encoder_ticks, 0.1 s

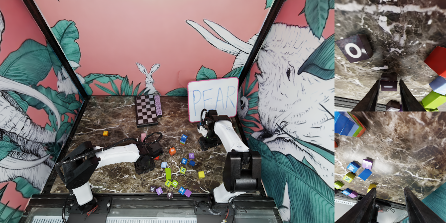R joints 2 91 68 -69 0 -22, 269 -293 105, -1 0 -100, 40 -92 -1, 59. L joints -56 105 63 -48 -1 -77, 170 46 18, -1 1 -100, 33 -94 -1, 41. Camera -111 -73 895, 62 1 -78, 1 -100 0
2071,3080,2826,1264,2050,1801,59,1409,3244,2770,1497,2038,1176,41

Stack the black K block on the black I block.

2071,3080,2826,1264,2050,1801,60,1408,3232,2784,1484,2041,1183,41
